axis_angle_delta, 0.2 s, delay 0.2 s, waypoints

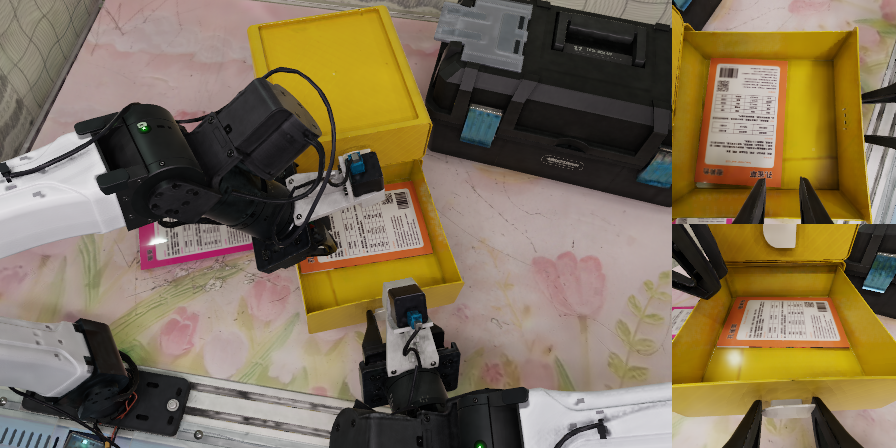R 113 -30 125, 86 33 -40, 36 -93 0, 38. L 173 56 183, 22 -50 -83, -93 -38 -2, 25. Camera -107 0 744, 47 7 -88, 16 -99 1

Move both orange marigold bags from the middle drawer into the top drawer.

right position: -0.5 -0.4 -0.6; rotation: -0.63 0.71 0.33 2.0; gripper: 2.7
left position: -0.2 -0.2 0.2; rotation: -0.95 0.30 0.04 1.3; gripper: 2.6
